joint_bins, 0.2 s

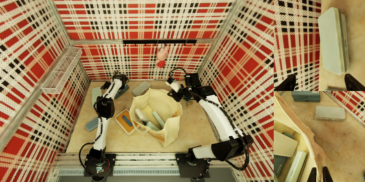R joints 13 82 89 -57 -21 -30, 344 -164 293, 50 48 -72, 75 -66 8, 9. L joints -15 141 136 -87 -58 -13, 489 328 157, 18 83 -53, 3 -55 -84, 72. Camera -118 57 886, 63 0 -77, 0 -100 -1

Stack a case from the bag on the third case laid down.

128 128 128 128 128 128 0 116 105 112 131 131 151 205
